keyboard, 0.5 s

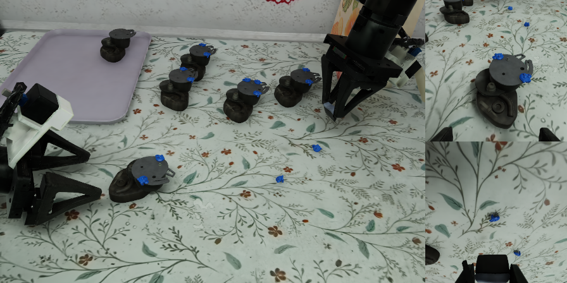R 199 320 469, -23 97 -8, 34 0 -94, 29. L -164 360 346, 82 44 38, 42 -1 -91, 72. Camera 413, 2 65 76, 100 -3 0

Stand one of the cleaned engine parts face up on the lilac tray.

R> x29 L> d20 f16 w19 i2 q1 j1
